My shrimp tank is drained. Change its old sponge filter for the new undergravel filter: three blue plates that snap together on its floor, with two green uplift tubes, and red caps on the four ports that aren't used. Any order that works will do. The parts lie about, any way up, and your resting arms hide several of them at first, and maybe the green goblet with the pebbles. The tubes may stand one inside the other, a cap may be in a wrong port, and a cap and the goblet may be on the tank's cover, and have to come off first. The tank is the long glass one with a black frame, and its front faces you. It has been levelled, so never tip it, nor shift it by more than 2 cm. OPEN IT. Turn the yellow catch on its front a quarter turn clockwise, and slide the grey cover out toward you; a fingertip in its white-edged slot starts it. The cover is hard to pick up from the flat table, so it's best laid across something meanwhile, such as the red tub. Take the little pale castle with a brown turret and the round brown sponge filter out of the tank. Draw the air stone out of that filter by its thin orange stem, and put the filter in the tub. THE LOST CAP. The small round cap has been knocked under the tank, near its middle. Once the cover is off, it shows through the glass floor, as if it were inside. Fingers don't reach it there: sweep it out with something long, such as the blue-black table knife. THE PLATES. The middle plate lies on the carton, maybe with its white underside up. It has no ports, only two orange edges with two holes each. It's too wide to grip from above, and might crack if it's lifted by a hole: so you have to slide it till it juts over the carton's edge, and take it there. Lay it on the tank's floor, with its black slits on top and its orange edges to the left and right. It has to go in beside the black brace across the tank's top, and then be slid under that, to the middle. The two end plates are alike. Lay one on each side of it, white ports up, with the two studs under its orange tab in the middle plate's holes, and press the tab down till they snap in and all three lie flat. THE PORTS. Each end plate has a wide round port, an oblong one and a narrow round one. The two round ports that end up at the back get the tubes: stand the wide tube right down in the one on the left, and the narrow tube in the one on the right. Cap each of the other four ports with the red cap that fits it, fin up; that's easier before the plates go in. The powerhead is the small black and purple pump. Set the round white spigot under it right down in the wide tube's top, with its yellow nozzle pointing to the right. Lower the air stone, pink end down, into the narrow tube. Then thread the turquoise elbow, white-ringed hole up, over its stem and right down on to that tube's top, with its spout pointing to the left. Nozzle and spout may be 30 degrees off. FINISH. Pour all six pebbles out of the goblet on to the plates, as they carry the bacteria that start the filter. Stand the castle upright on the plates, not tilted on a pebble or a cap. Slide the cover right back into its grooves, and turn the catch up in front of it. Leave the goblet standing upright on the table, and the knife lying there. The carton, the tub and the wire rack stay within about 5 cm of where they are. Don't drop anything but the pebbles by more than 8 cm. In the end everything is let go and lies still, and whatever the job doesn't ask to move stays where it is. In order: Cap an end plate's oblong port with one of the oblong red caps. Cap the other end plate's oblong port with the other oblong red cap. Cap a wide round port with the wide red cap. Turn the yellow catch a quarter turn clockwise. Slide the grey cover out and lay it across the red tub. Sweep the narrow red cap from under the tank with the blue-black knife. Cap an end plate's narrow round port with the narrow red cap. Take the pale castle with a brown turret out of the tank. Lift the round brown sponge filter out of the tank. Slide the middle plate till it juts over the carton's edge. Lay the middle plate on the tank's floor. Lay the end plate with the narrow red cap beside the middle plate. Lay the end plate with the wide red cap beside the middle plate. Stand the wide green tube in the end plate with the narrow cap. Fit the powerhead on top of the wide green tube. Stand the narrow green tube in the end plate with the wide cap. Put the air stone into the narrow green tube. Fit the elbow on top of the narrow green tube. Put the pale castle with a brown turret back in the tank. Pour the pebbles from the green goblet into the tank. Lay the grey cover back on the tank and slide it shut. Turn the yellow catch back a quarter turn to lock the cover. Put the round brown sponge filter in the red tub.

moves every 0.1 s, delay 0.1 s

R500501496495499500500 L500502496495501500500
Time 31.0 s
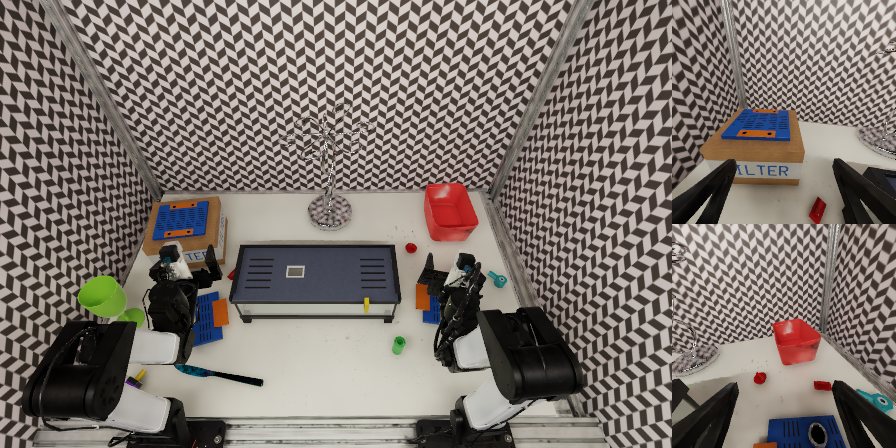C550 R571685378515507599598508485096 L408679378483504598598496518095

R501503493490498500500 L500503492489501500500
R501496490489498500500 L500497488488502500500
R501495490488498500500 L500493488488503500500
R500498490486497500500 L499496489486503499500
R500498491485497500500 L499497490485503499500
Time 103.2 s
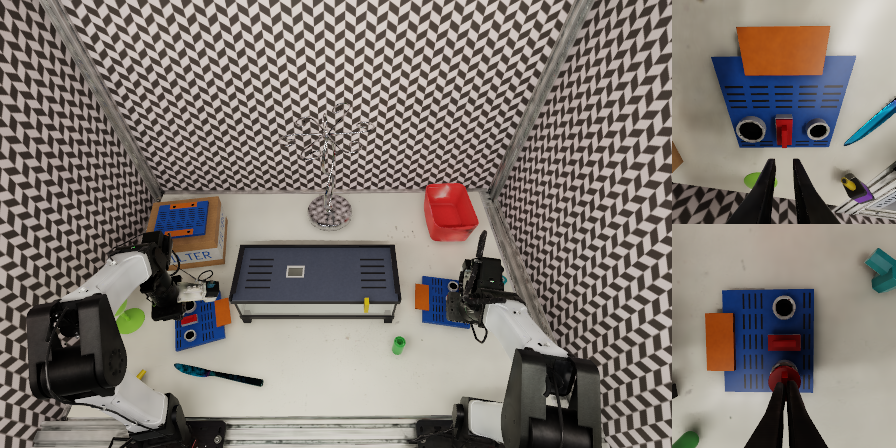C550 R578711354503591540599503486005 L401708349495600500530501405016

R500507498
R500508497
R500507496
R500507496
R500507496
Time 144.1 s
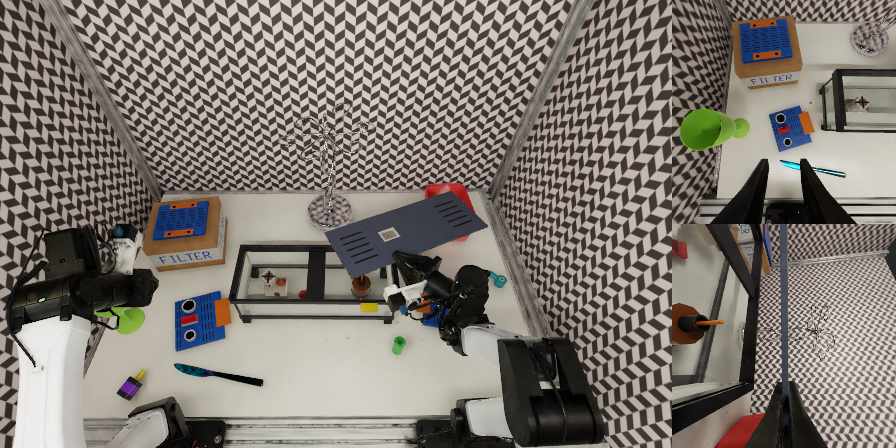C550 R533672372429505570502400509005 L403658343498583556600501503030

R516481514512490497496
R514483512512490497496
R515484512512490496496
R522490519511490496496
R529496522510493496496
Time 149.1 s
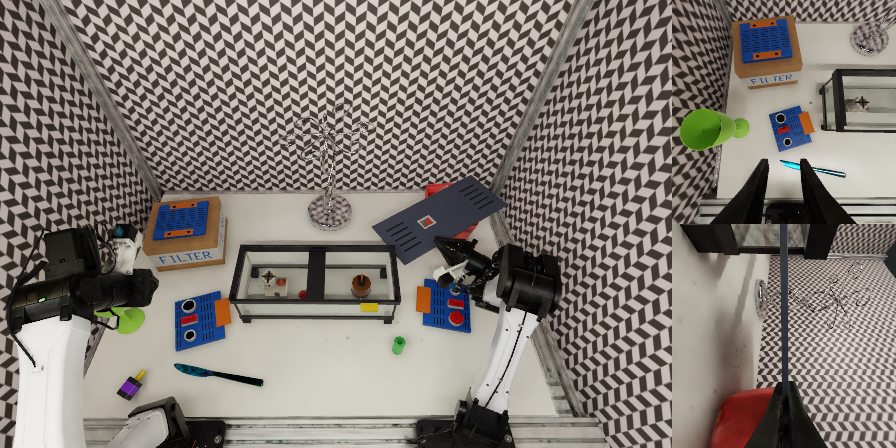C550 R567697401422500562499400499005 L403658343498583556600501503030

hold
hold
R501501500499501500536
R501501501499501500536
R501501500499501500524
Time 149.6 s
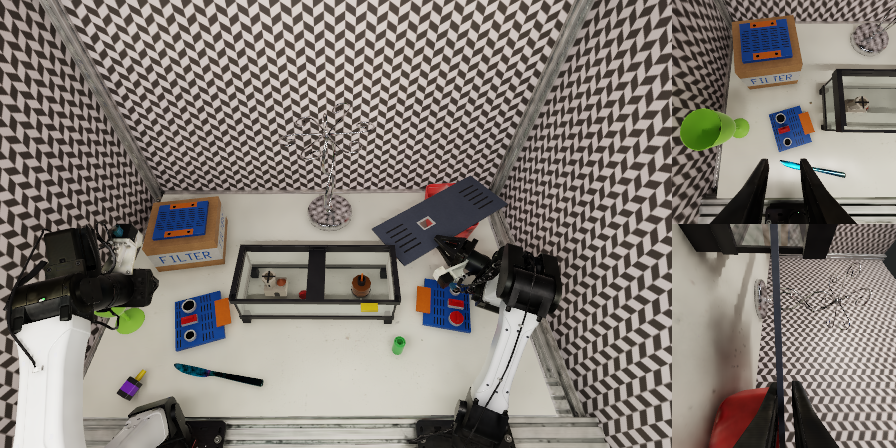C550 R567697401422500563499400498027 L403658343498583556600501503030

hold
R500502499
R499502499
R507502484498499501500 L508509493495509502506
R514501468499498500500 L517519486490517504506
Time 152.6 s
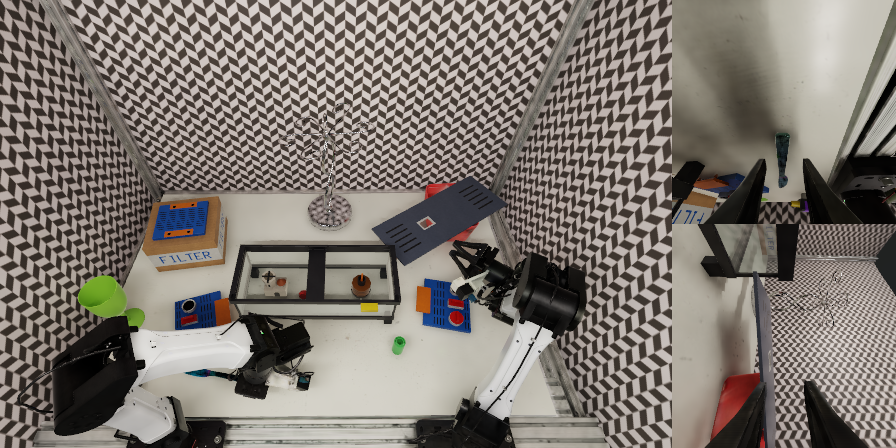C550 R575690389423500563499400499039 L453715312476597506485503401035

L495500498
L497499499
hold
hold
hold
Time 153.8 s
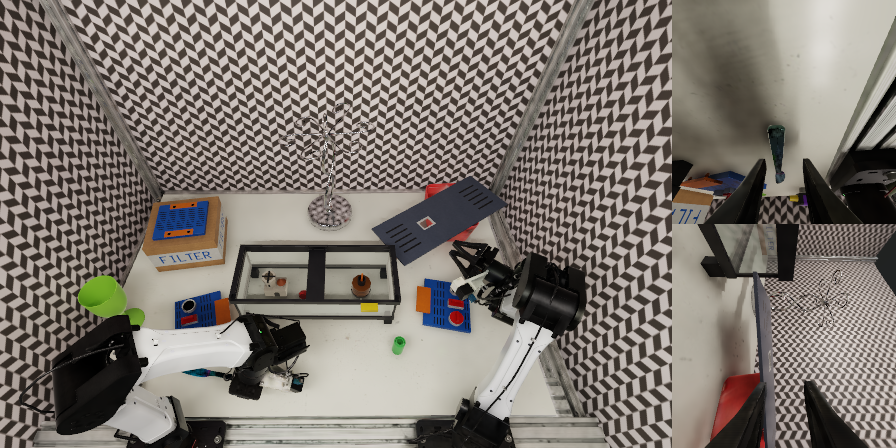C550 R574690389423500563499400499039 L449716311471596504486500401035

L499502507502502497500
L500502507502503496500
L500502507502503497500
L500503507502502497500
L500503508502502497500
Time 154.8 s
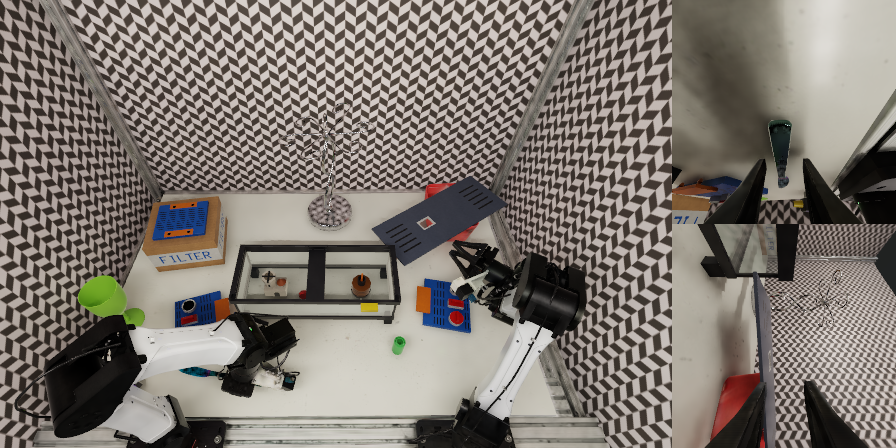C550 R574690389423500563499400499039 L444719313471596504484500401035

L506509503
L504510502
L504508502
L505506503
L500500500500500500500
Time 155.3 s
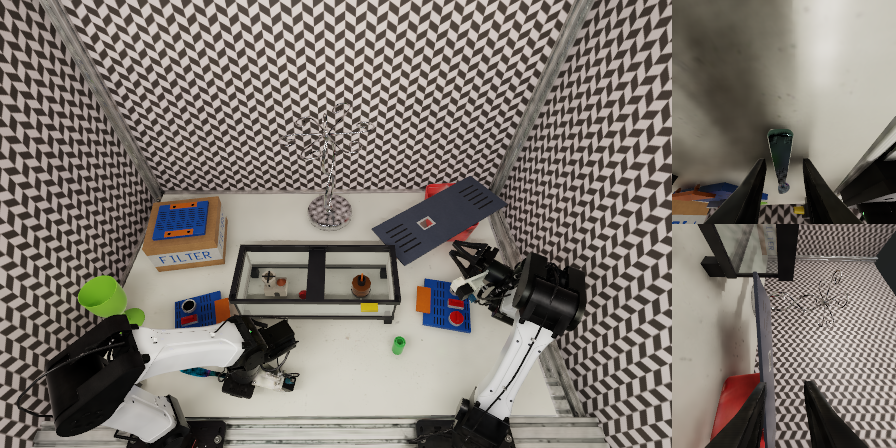C550 R574690389423500563499400499039 L444721313472596505484500401035

hold
L500499500
L501498500
L501498500
L501498500500500500465
L501499500500500500465
L502499500500500499485
L502499500500500499487
L502499500500500499487
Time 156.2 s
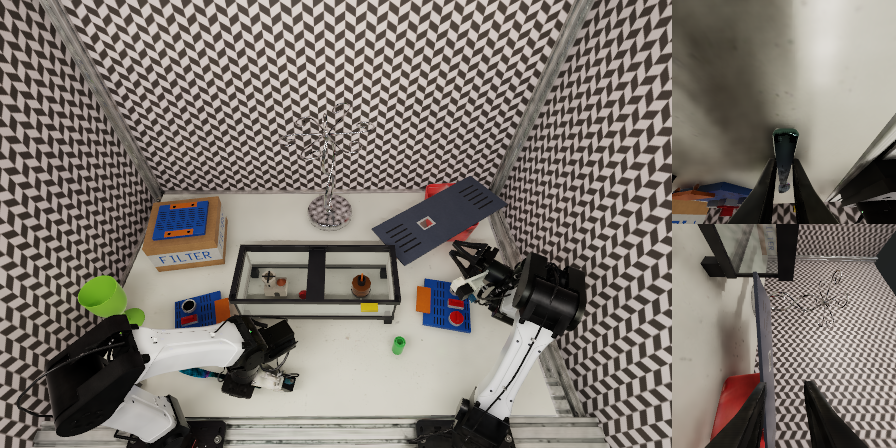C550 R574690389423500563499400499039 L444721313472596505484500401015

L502499500500500499487
L502499500
L502499500
L502499501
L502499501
L502499501
L501499501
L501499501
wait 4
L502487500
L503474500500501500490
L518471500500504499490
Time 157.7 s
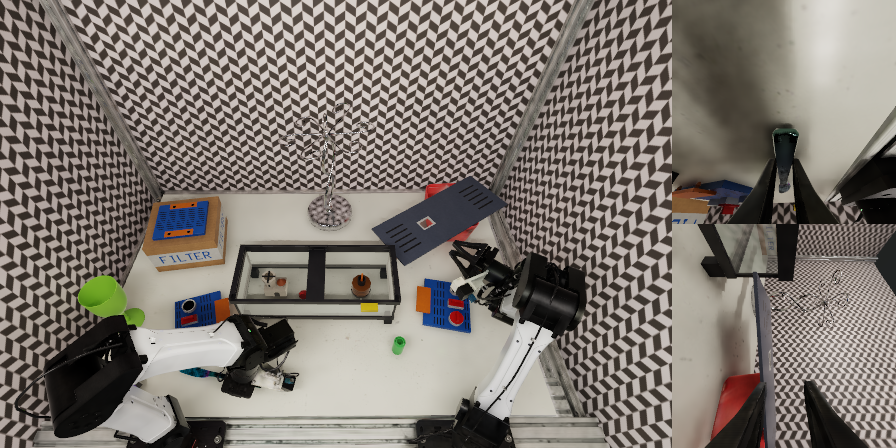C550 R574690389423500563499400499039 L444719314472596505484501401015

L530476498500508500490
L550489493499514501490
L564499489498517503490
L573504489498519503490
L577505490499519502490
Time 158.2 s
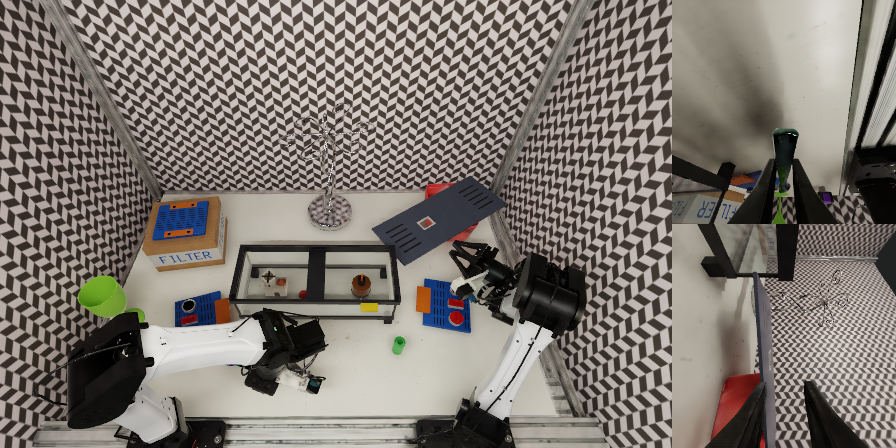C550 R574690389423500563499400499039 L464711314476597511467503406015

L576503491499520502490
L574503490499521503490
L573504490499522504490
L572505490499523505490
L564506491500521505490
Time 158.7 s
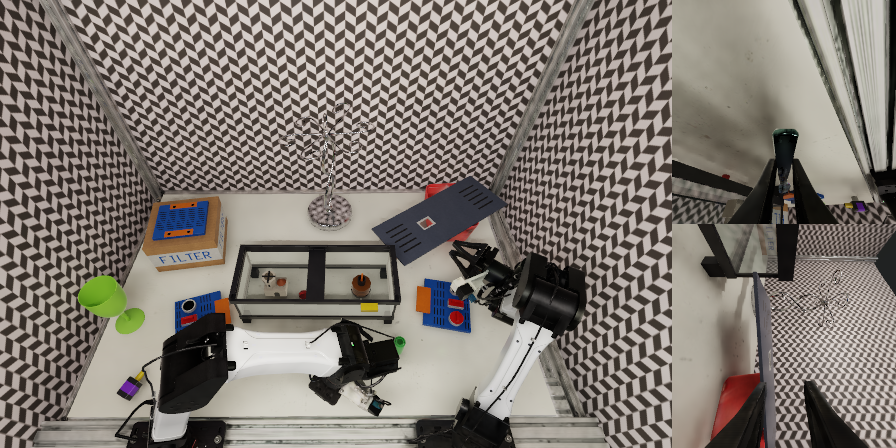C550 R574690389423500563499400499039 L500711311483597516444504417015

L555507492501519506490
L536510495501515506490
L524514497501511505490
L509524498501508505490
L503531499501506505490
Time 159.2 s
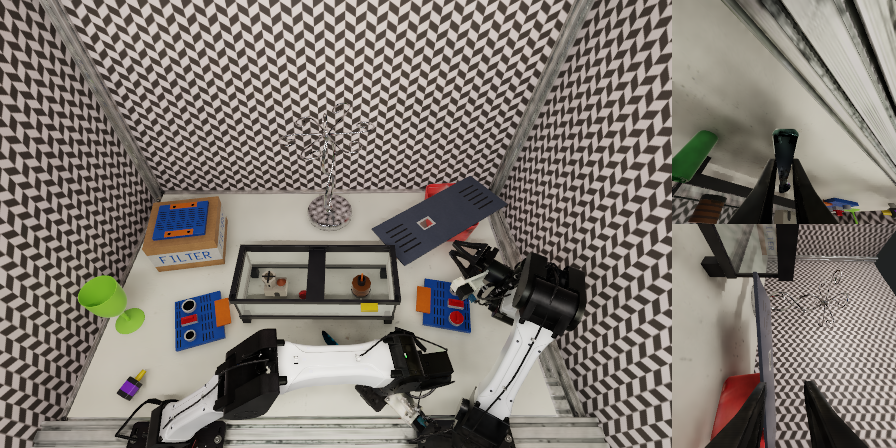C550 R574690389423500563499400499039 L522712309488597519430505429015

L494528511502510504490
L486523522502514503490
L477517535502518502490
L476503547503520498490
L480493553503521494490
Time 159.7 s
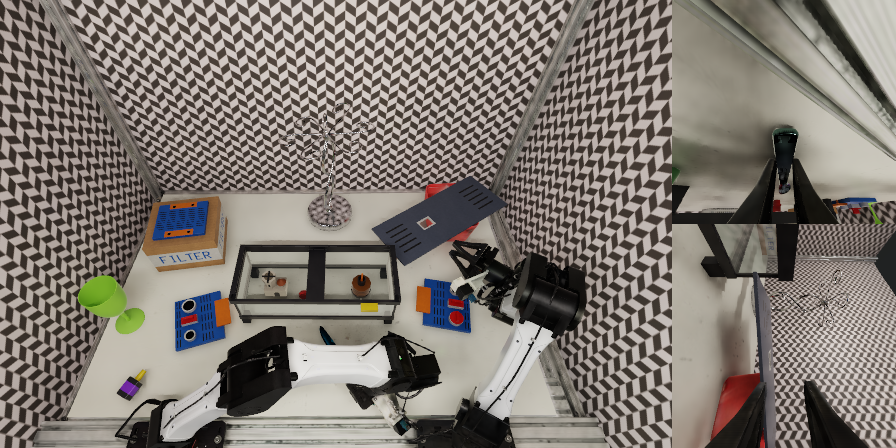C550 R574690389423500563499400499039 L515721313482596520421498439015

L479496553504523496490
L480499549504524497490
L479500547504525497490
L480499542503521497490
L481497539503518498490
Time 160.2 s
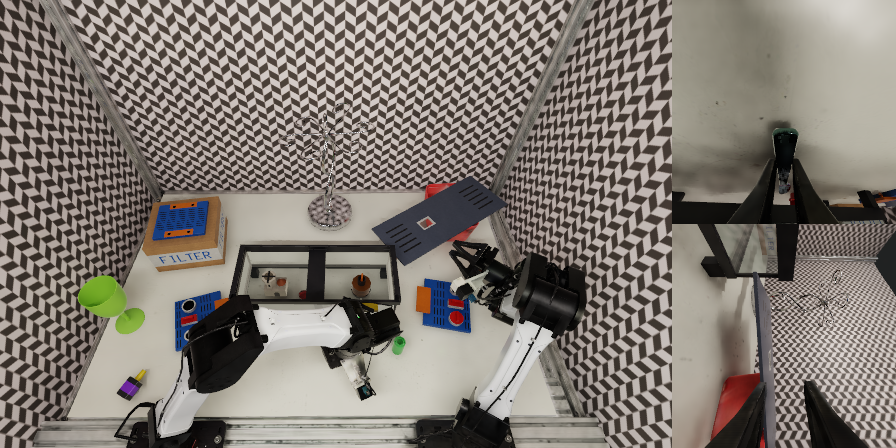C550 R574690389423500563499400499039 L501720332488597523409499458015

L492497526503513497490
L500499512503509498490
L504499504503506498490
L505499500502505498490
L504499500502503498490
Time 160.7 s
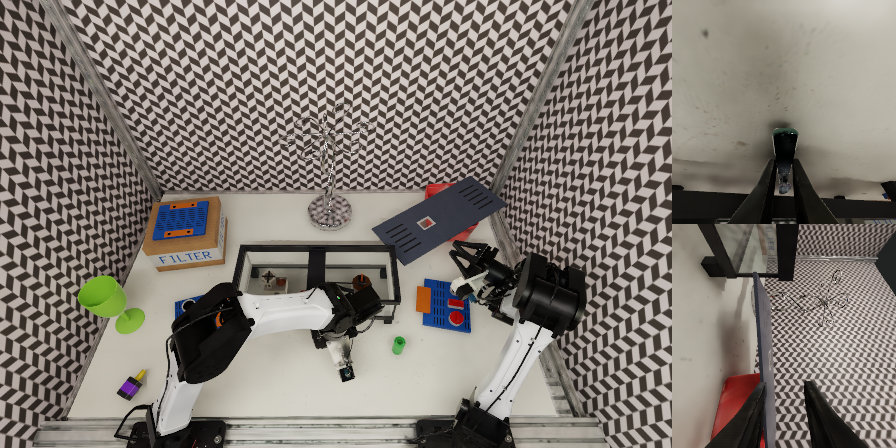C550 R574690389423500563499400499039 L497720340492597524406501467015

L503499500502503499490
L503499500
L502499500
hold
hold
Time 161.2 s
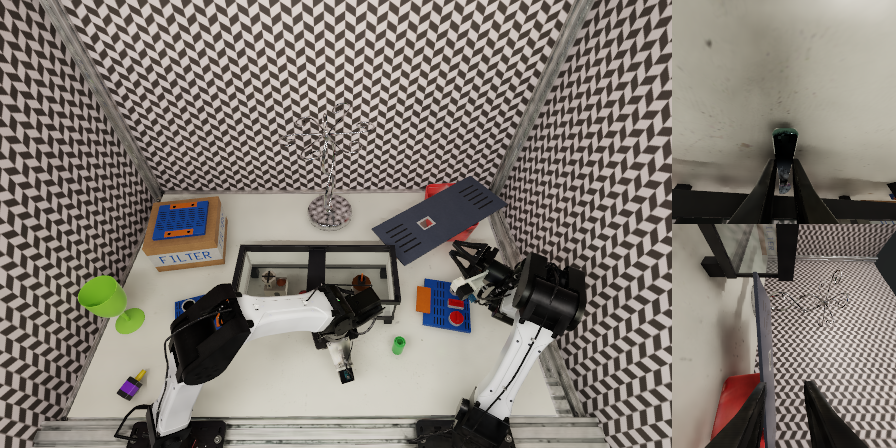C550 R574690389423500563499400499039 L498720340494596526405502470015

hold
L497500499500493500490
L495500497500486500490
L494500495499480500490
L493500493499478500490
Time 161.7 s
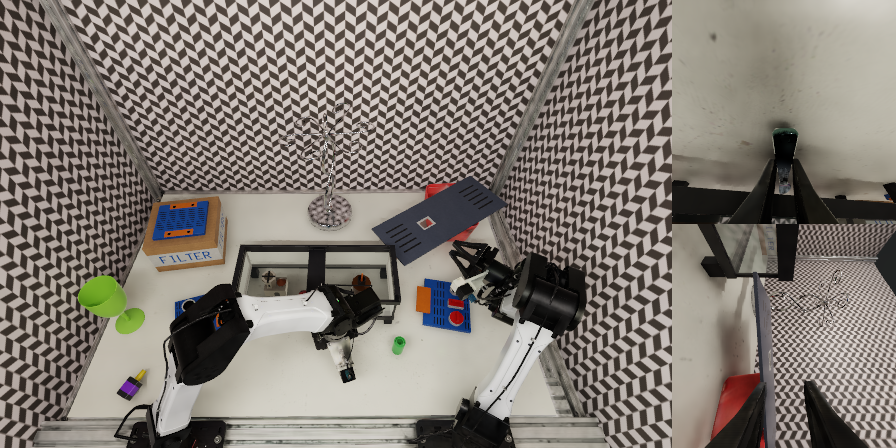C550 R574690389423500563499400499039 L497720340493596527407503465014

L493500492499476500490
L494500492499476500490
L495500491499475500490
L495501491499475501490
L494502490498475501490
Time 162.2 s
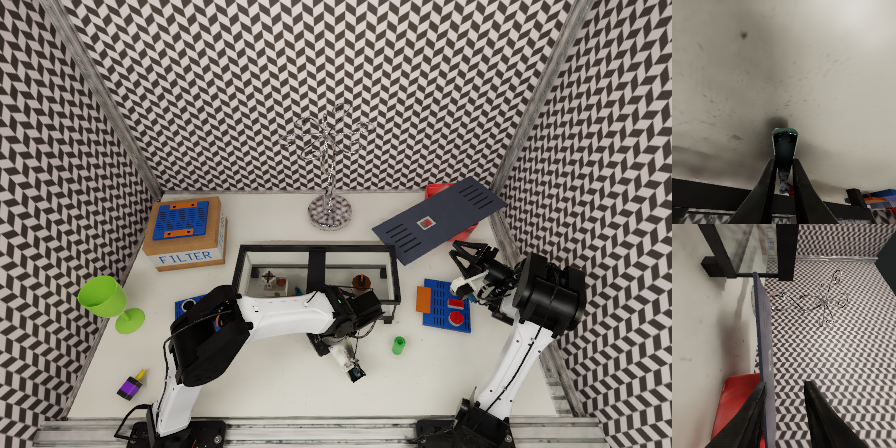C550 R574690389423500563499400499039 L495719337488596524419504442014

L493504489498475502490
L492506487497475502490
L492507485497475502490
L493508484497475502490
L493508484496475502490
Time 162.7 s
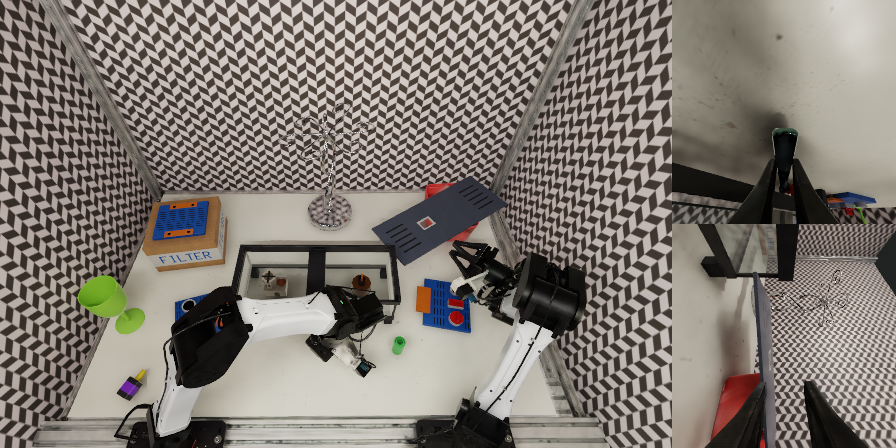C550 R574690389423500563499400499039 L493717335483596521437506422014

L493508484496475502490
L493508483496476502490
L493508481496480503490
L492508480496485503490
L491508481496490504490
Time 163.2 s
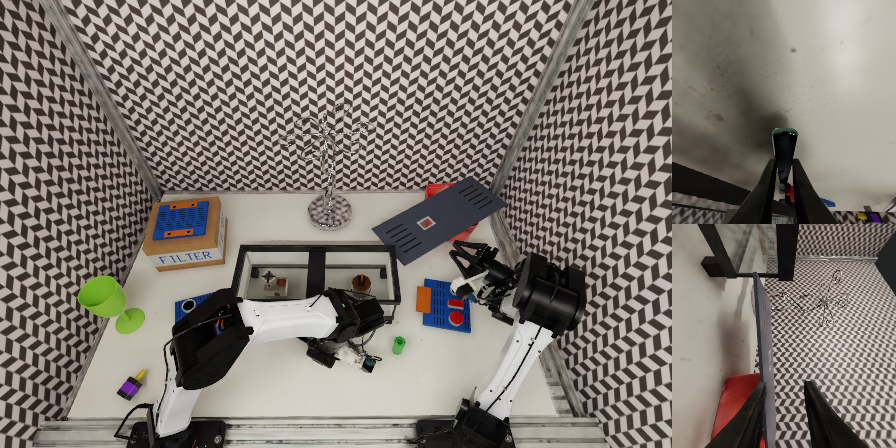C550 R574690389423500563499400499039 L492718331480597516458506409014

L490508485496493504490
L492506490497495503490
L495504496497497503490
L497504500497500503490
L499503503497502502490
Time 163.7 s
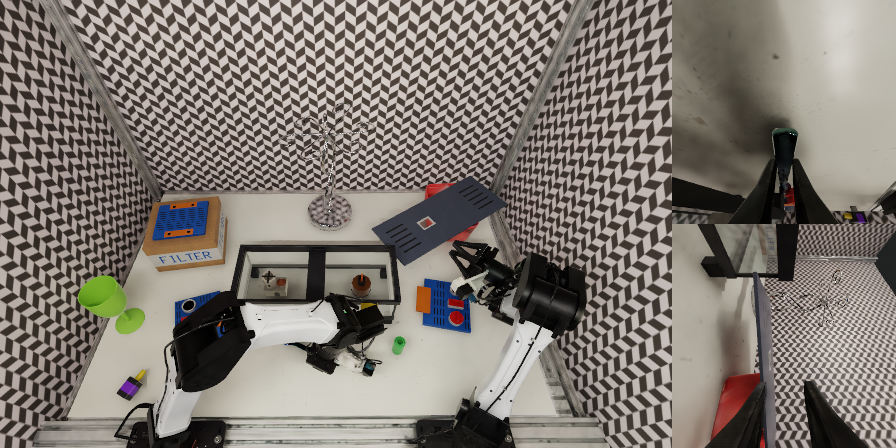C550 R574690389423500563499400499039 L491719328478596514462505407014

L500504505497503502490
L501504507498504502490
L502504507498503502490
L501505506498501502490
L499506505498500503490
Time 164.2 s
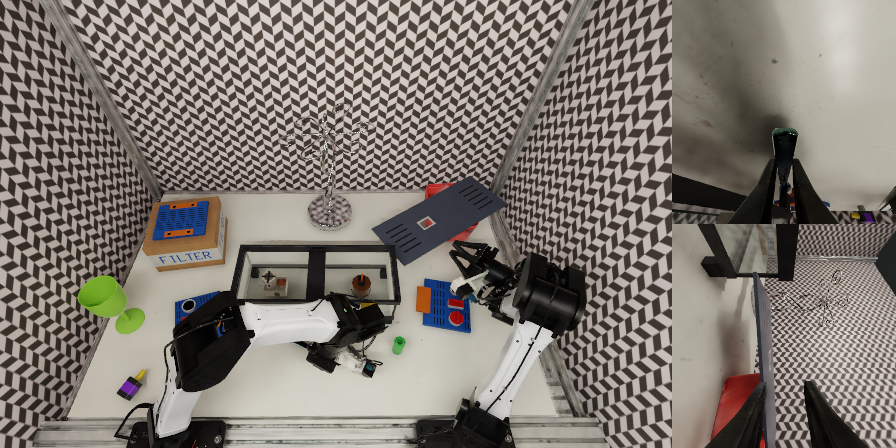C550 R574690389423500563499400499039 L492718329479597515458505409014

L498508503498499503490
L497508502497499503490
L497508502497499503490
L497508502498499503490
L497508501498499503490
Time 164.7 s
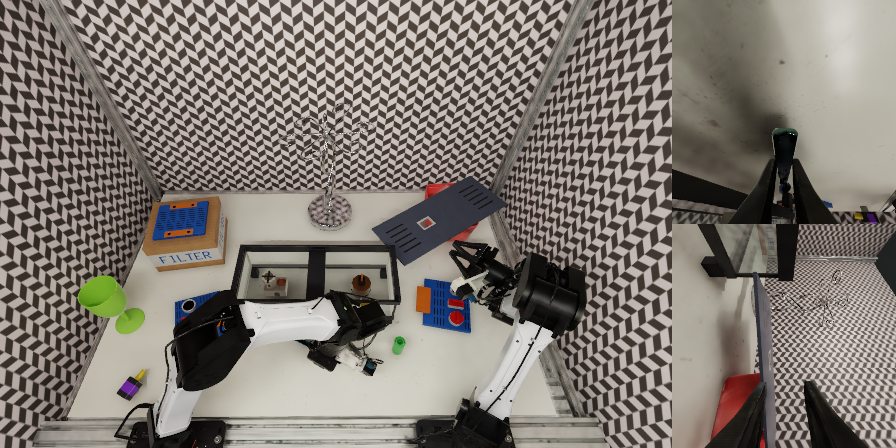C550 R574690389423500563499400499039 L492718330479597515457505410014

L497506499498499503490
L498502499
hold
hold
hold
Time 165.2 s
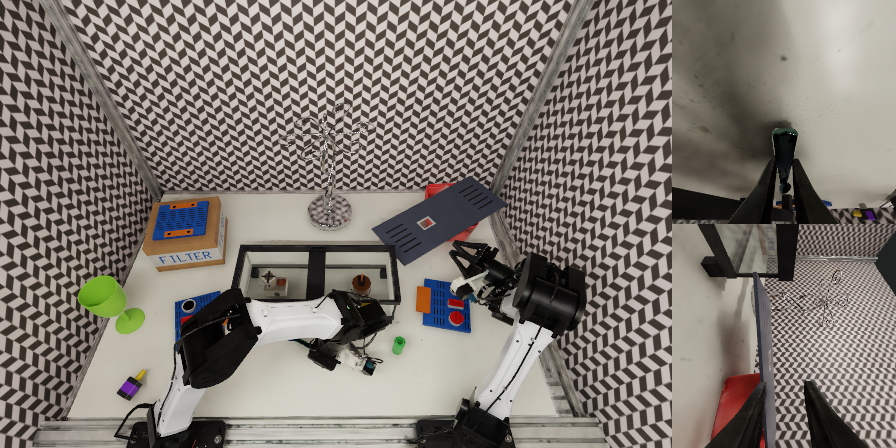C550 R574690389423500563499400499039 L492720330477596513458502409014

hold
hold
hold
L501500500500500499520
L501500500500500499520
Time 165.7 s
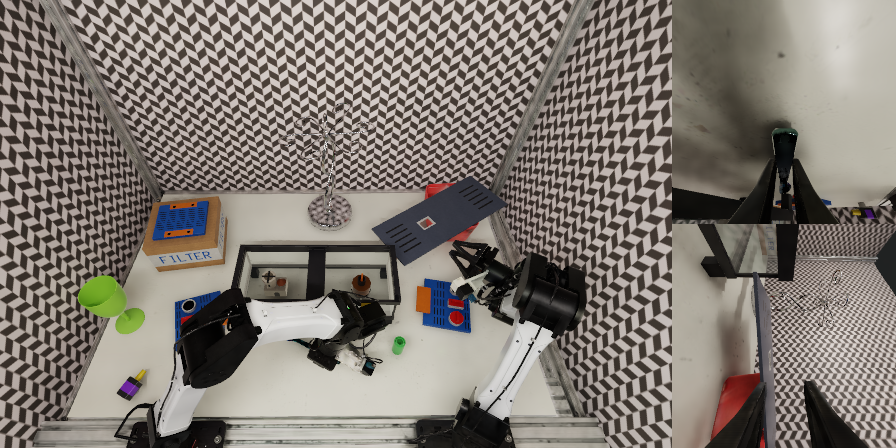C550 R574690389423500563499400499039 L491720330476596513458502409016

L501500500500500500516
hold
hold
hold
L501489497
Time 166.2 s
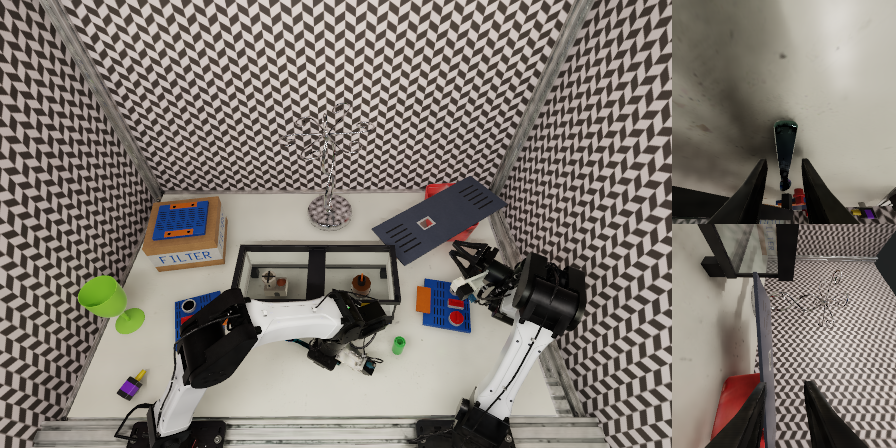C550 R574690389423500563499400499039 L492720330476596513458502409033

L502477495499500501500
L495467496499497498495
L487461498499494496495
L467457501498489493500
L452454505497484490500
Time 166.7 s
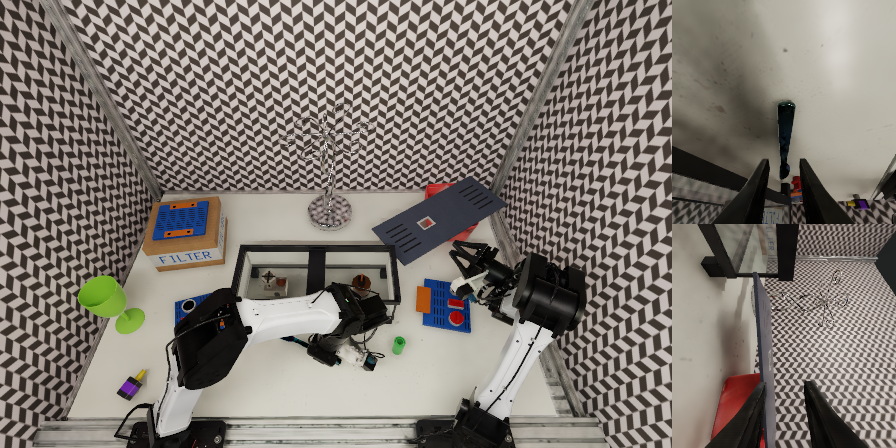C550 R574690389423500563499400499039 L491712330478597512460502408029

L445464507497483489500
L450476507497484489500
L459487503497487490500
L465500503497489490500
L470507504499491490500
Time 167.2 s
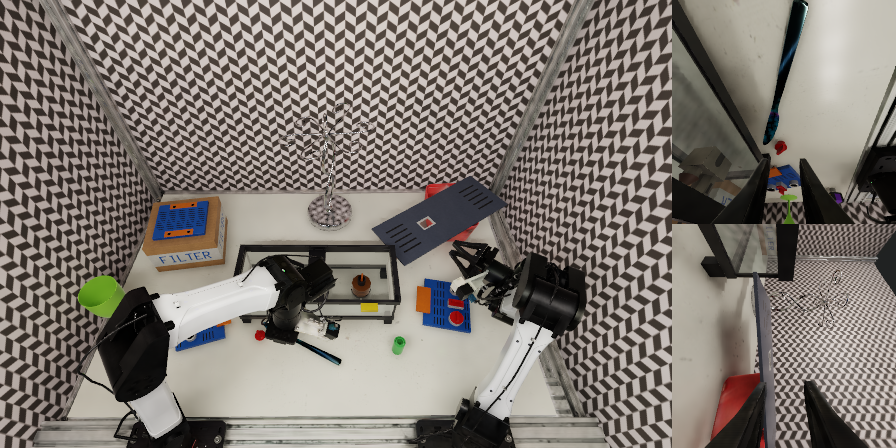C550 R574690389423500563499400499039 L469700334487599505484503401029

L475509506500492490500
L482508506501494490500
L492505506502497491500
L494504504502498493500
L496503503502499494500
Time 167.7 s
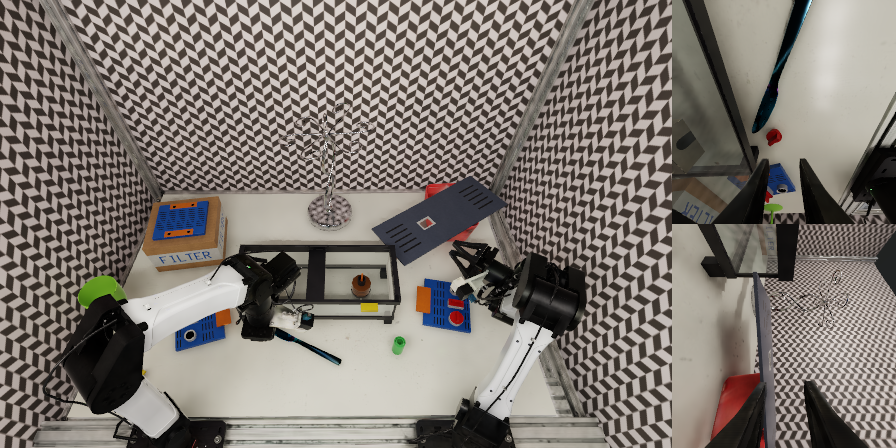C550 R574690389423500563499400499039 L458703336493600501497501400029

L494503501501499495500
L494502501501499495500
L495502501501499496500
L496502501502499496500
L496502500502499496500
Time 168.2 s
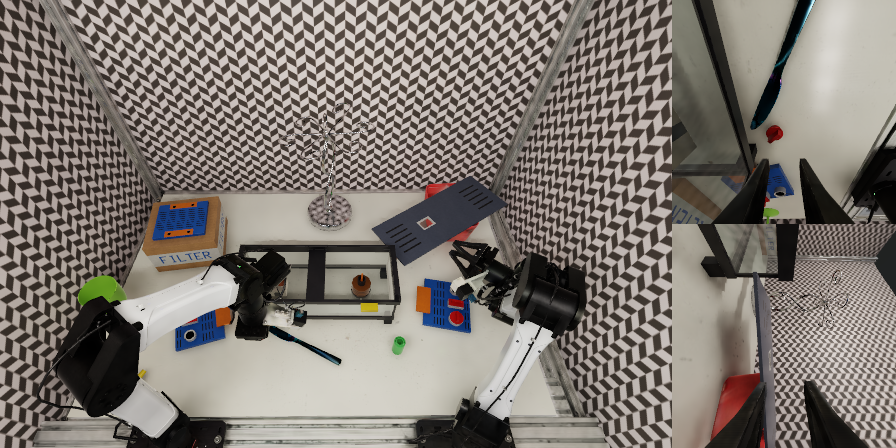C550 R574690389423500563499400499039 L454705337495600500501500400029

L496502500502499496500
L498500500502500496500
L501500501502501496500
L503499500502501497500
L503499500502501497500
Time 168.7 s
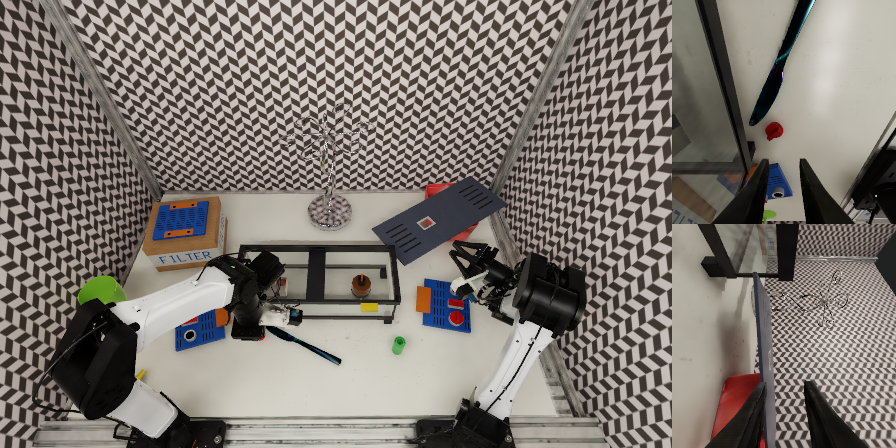C550 R574690389423500563499400499039 L452706337496600500503501400029

L502499500501501497500
L502499499501501497500
L502499499
hold
hold
hold
